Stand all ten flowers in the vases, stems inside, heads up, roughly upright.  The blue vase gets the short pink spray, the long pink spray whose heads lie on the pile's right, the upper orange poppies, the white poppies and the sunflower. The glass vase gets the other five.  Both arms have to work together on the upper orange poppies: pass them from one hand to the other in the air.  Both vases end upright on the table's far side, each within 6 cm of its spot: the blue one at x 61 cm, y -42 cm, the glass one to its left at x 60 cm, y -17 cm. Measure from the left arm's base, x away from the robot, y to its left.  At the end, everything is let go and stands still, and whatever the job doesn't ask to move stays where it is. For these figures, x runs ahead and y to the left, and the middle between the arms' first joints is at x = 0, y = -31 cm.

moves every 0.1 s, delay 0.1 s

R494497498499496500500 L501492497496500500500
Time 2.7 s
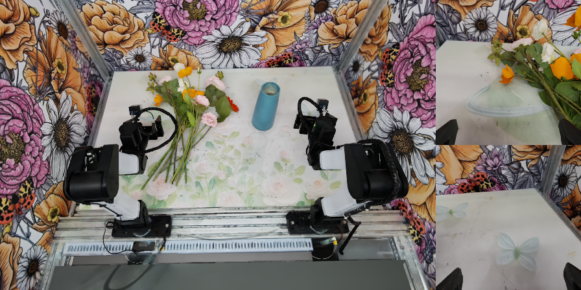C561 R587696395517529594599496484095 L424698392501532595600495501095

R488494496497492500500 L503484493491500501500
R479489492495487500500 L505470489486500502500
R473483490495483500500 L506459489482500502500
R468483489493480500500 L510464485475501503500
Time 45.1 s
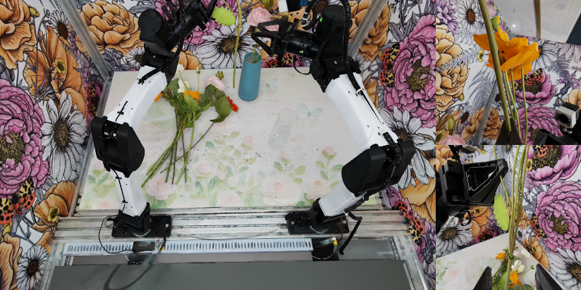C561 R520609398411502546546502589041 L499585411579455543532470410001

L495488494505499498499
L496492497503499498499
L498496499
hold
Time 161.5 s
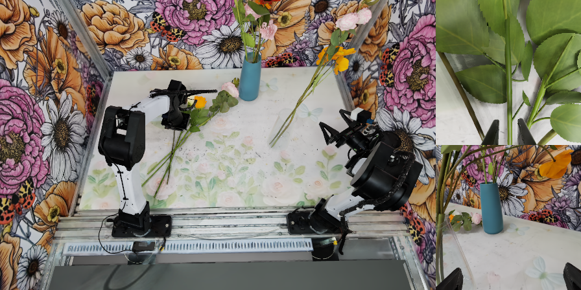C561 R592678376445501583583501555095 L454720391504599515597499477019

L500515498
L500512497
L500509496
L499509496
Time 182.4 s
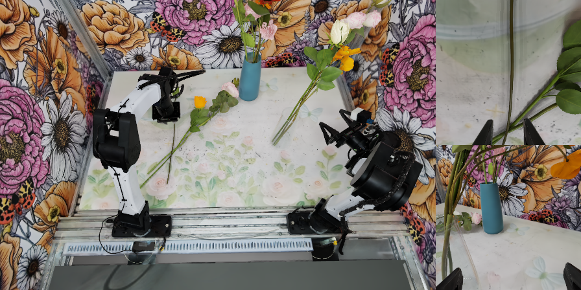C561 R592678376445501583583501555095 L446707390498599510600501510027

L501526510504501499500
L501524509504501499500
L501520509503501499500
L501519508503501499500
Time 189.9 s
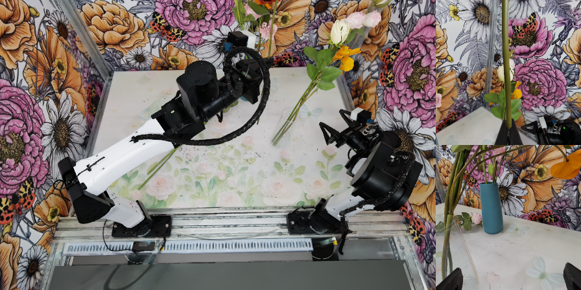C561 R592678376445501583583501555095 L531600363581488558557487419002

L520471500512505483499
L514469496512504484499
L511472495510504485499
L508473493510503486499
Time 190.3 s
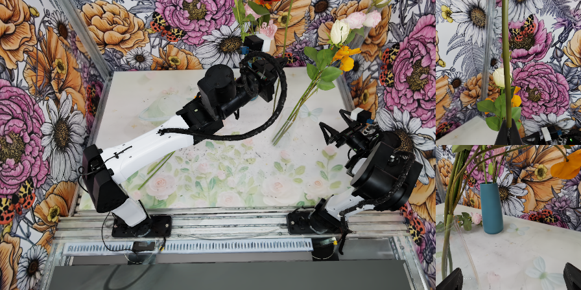C561 R592678376445501583583501555095 L539604368581482556555487417002

L507475493509503487499
L505476491508503489499
L504479491507503490499
L503479490507503490499
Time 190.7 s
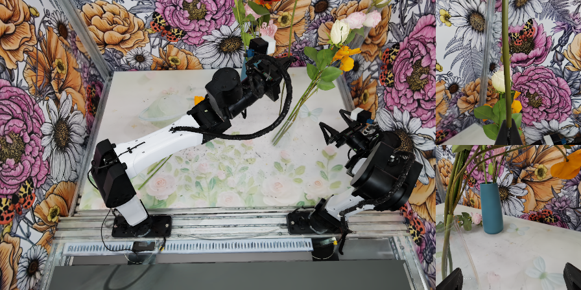C561 R592678376445501583583501555095 L542605370580477556554488417002

L502479490506503491499
L502481490506503492499
L502481490506503492499
L502481490506503492499
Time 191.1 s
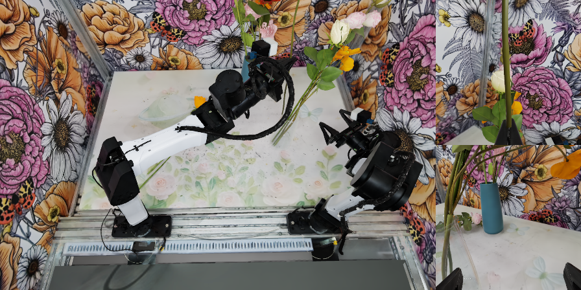C561 R592678376445501583583501555095 L544607371579475555554488417002

L503482490505503492499
L502481489505503493499
L500479488505503493499
L498476487505503493499
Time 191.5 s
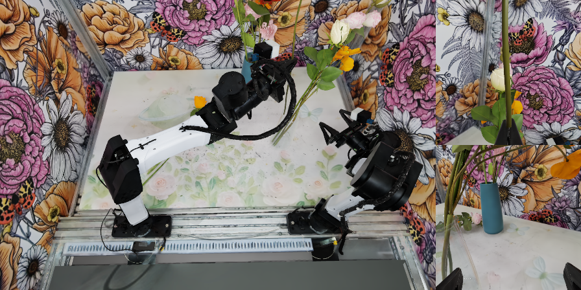C561 R592678376445501583583501555095 L545609372579475555554488417002

L497475487505503492499
L497476487505503493499
L497476487505503493499
L497478489504503494499
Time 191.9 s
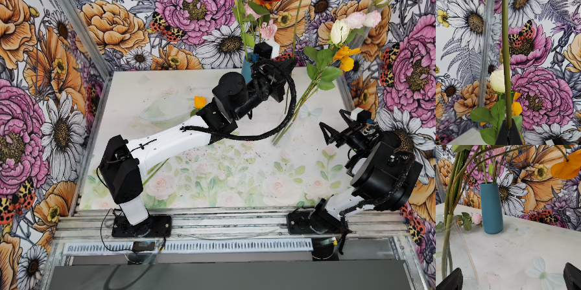C561 R592678376445501583583501555095 L546607371579472554553488416002

L497482491503502495499
L496485494502501496499
L496487496502500497499
L496490498
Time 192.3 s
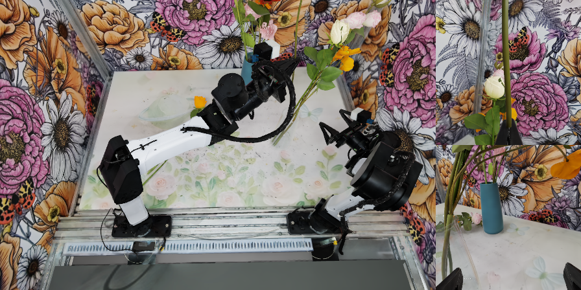C561 R592678376445501583583501555095 L546605369579469552551488415002

L496491498
L497492498
L497492498
L497492499
L497493499
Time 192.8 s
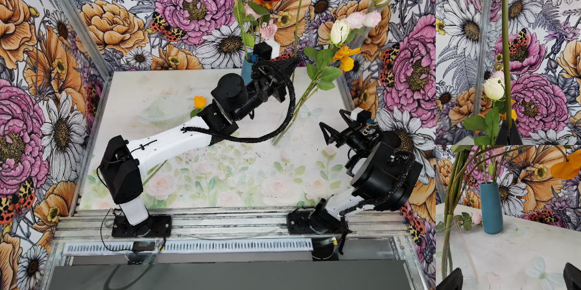C561 R592678376445501583583501555095 L546604369579468552551488415002

L497494499
L498498500
hold
L501503501
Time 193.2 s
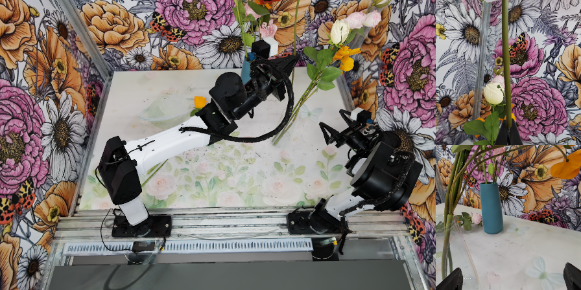C561 R592678376445501583583501555095 L545602369579466552551488415002

L501503501
L501503501
L501503501
L501503501
L501503501
L501503501
L507510505498500501499
L513516509
L515531511
L516546513498501502499
L514544511497501502499
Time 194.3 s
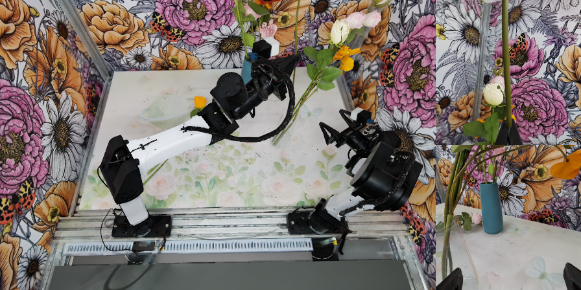C561 R592678376445501583583501555095 L547606370579466552551488415002

L514551511497501504499
L515553512497501503499
L513546510498501503499
L517552512497501505499
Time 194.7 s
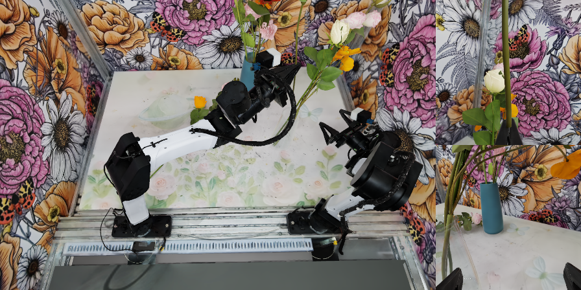C561 R592678376445501583583501555095 L549614372579467552551488415002

L518554512497501506499
L515546510497501505499
L518553512496501508499
L521558514495501510499
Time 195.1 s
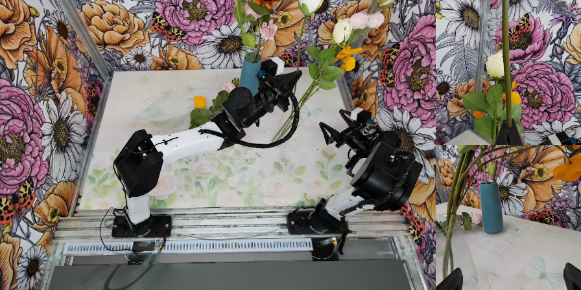C561 R592678376445501583583501555095 L553622374580470552552489415002

L518550512496501509499
L520551513496501511499
L520549513496501512499
L517540511497501511499
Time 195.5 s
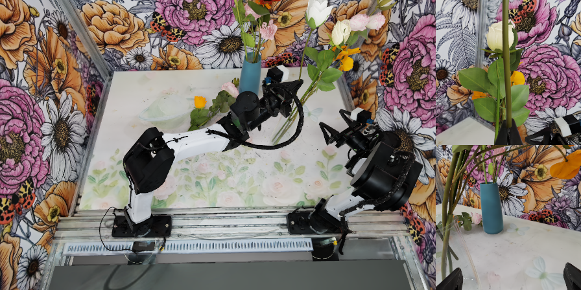C561 R592678376445501583583501555095 L557633377582478553552490415002

L518542511496501512499
L517542510495501513499
L515537509496501511498
L513539509496500512499
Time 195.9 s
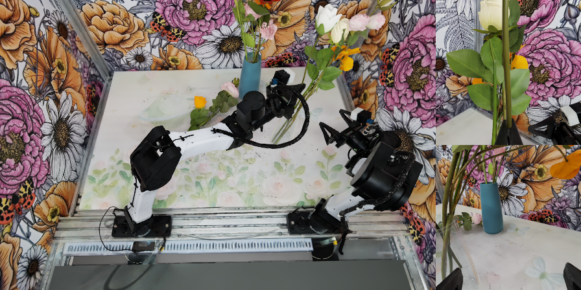C561 R592678376445501583583501555095 L561639379583486553552491415002

L513539509496500512499
L513538509496500512499
L510534507496500510499
L509533506496500510498
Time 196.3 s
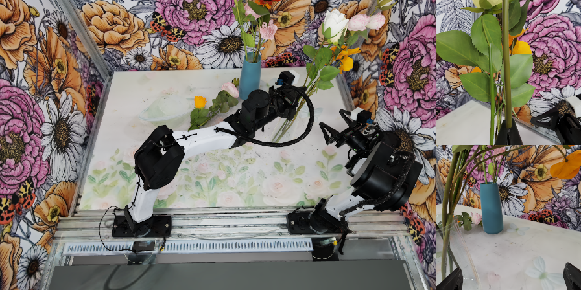C561 R592678376445501583583501555095 L563644380584493554553493416002

L508531506496500509499
L509531506497500509499
L509532506497500509499
L509533506497500509498
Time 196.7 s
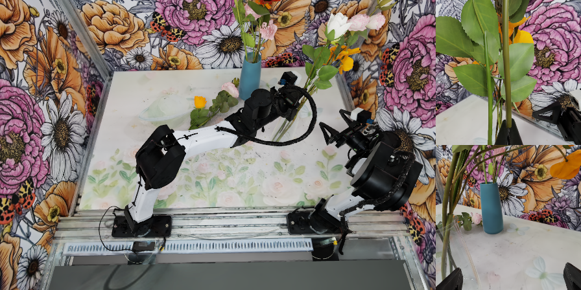C561 R592678376445501583583501555095 L564646381584497554553494416002

L509531505497500508498
L507527505497500507499
L506524504497500506498
L505522503498500505526
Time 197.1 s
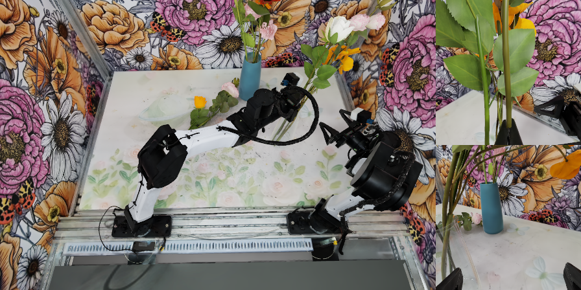C561 R592678376445501583583501555095 L565649381584501554554495416002

L505521503498500504526
L505521503498500504519
L504519503498500504500
L503513502499500503500
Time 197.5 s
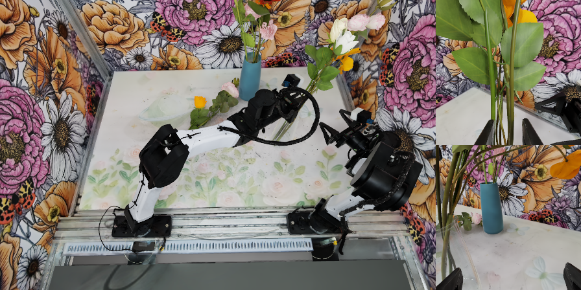C561 R592678376445501583583501555095 L566653382584504554554495416027

L501504500
hold
L500497500
L500497500
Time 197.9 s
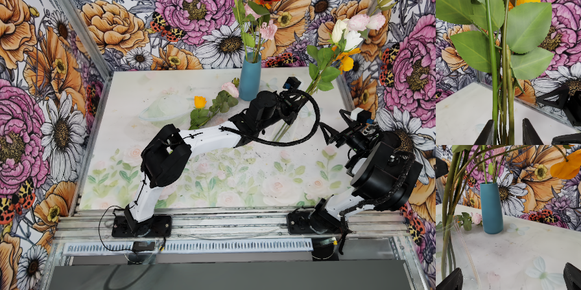C561 R592678376445501583583501555095 L566655382584506554554496416027

L500497500
L500498500
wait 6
L489496493
L478493486
L466491479
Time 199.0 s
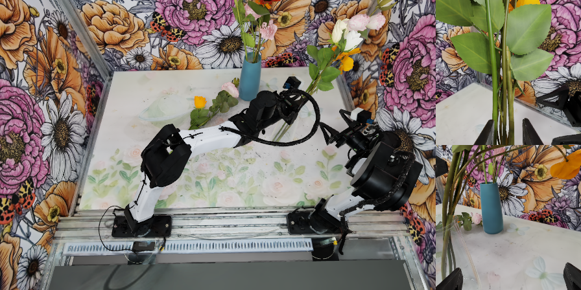C561 R592678376445501583583501555095 L565657381584507554554496416027

L458480475
L458469476502500496500
L456473481500500498500
L453485487497499503500
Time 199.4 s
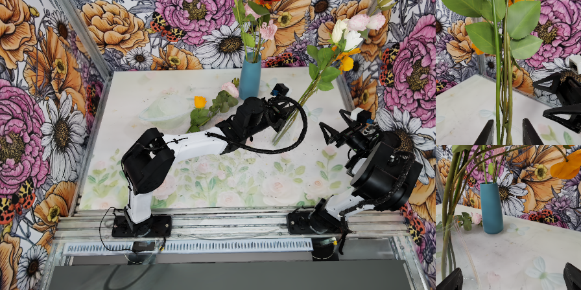C561 R592678376445501583583501555095 L554652374584508553554496416027

L454499490495499506500
L453515500491498512500
L453527508487498517500
L461530508487499516500
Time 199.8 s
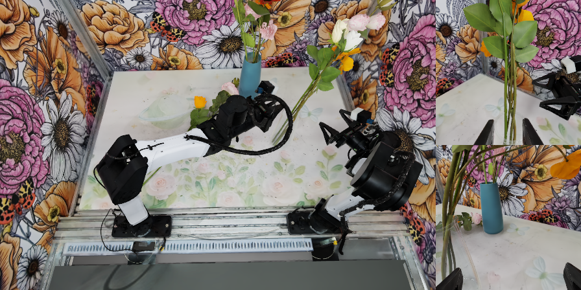C561 R592678376445501583583501555095 L542649373583514554556495417027

L460535507486499518500
L459535504485500519500
L463529502487500517500
L460525503487500517505
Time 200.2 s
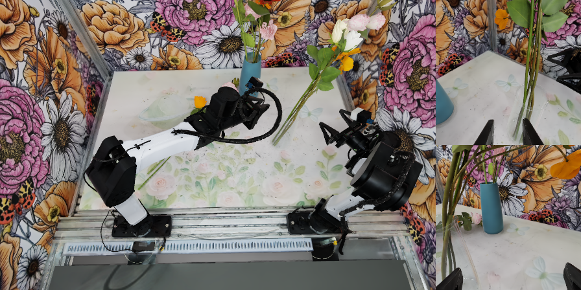C561 R592678376445501583583501555095 L531659377577535553559494419027

L459521503487500517505
L463514502489500514500
L460515503488499514500
L458518501487500516500
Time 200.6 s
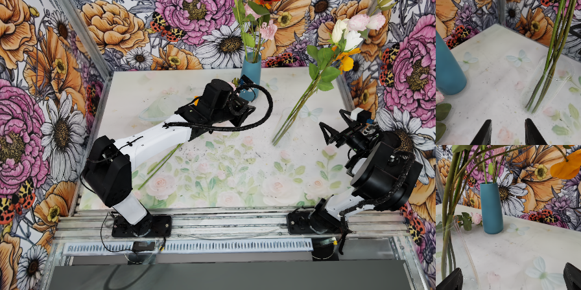C561 R592678376445501583583501555095 L522665380570551550561494421032

L463516500488500514500
L460519501487500515500
L459526500485500517500
L463526500486500516500
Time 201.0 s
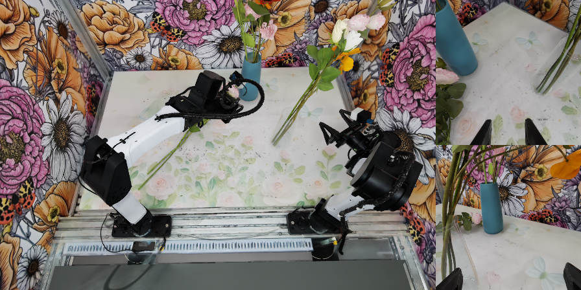C561 R592678376445501583583501555095 L511667383562563547563496422032

L461532501484500517500
L458537499482500519500
L462533498484500516500
L459532498483499517505
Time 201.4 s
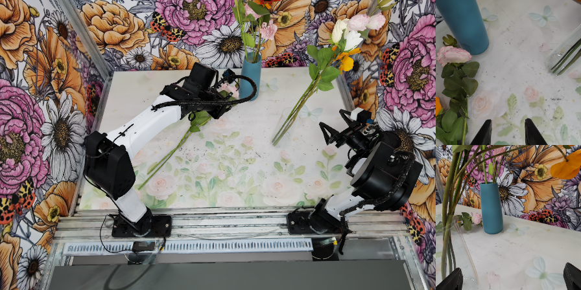C561 R592678376445501583583501555095 L501673387551575541565497424032

L457532497482499518505
L462528497484499516500
L457531497483498518500
L454533495482498519500
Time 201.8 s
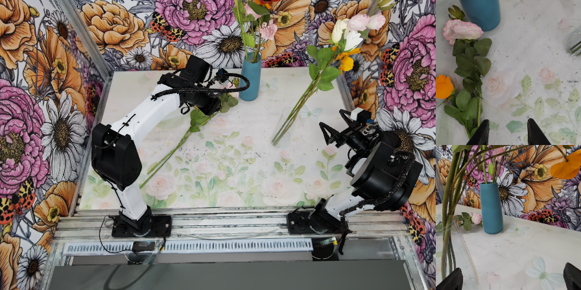C561 R592678376445501583583501555095 L491679390539586532566498425037

L458529495484498517500
L458528494484498517500
L461525491484498516500
L465522492485498514500
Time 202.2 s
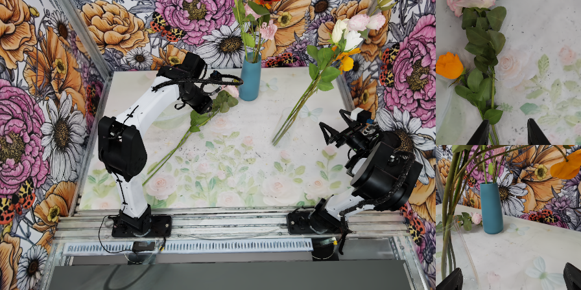C561 R592678376445501583583501555095 L483684393529592525567500426037

L466521490486498513500
L472518487487498511500
L475516487488499510500
L477514487489498508500
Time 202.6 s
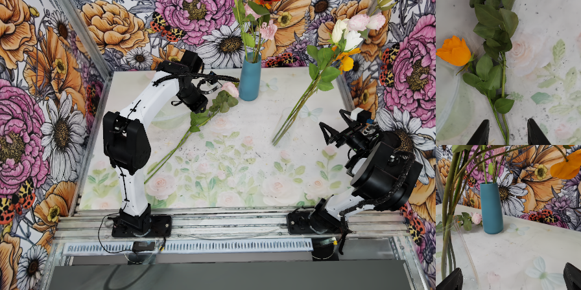C561 R592678376445501583583501555095 L478687394521596520567501426037

L477514488489498508500
L477514489489498508500
L478514489489498508500
L478514489489498508500
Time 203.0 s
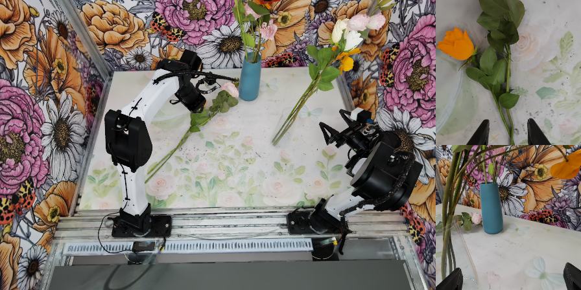C561 R592678376445501583583501555095 L475688395517597518567502426037

L479513487489498507500
L482512487490498506500
L484510485491498505500
L486509485492498504500
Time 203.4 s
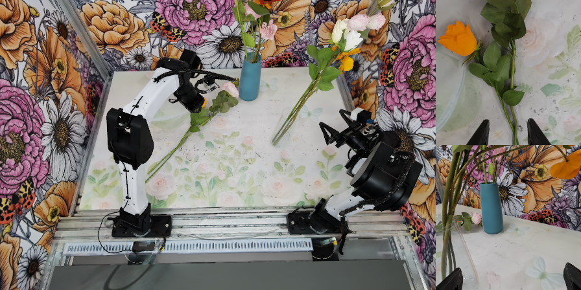C561 R592678376445501583583501555095 L474689396515598516567502426037

L487509486492498504500
L487509486492498504500
L488509486492498504500
L491508489493498503500
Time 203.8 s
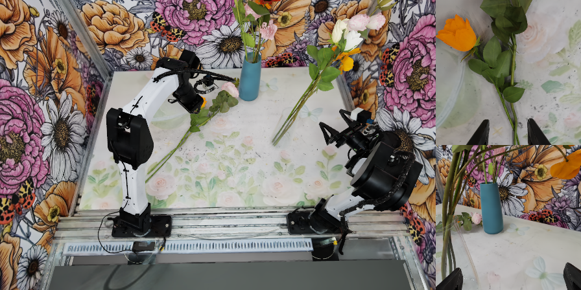C561 R592678376445501583583501555095 L472690394513598513568501427037

L494507491495499502500
L497506494497499501500
L499505497
L500502499
